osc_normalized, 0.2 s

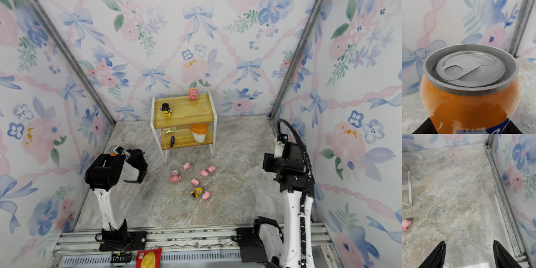R 249 -365 260, 69 -13 -71, -18 -98 0, 55. L 416 415 69, 50 86 -13, 86 -51 0, 62. Camera -100 -71 892, 62 1 -78, -3 -100 -3

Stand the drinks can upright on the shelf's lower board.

[0.000, 0.000, 0.000, 0.000, 0.000, 0.000, -0.19, -0.035, -0.143, 0.167, -0.014, -0.026, -0.106, -0.12]
